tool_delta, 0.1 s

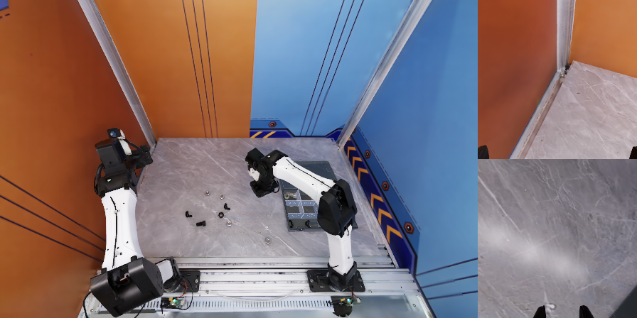R 96 760 439, -7 100 6, 90 4 44, 26. L -401 537 480, -35 43 83, 92 1 38, 95. Camera 875, 0 76 65, 100 0 0

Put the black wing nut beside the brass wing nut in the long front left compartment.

R511467505498500497500 L500500500
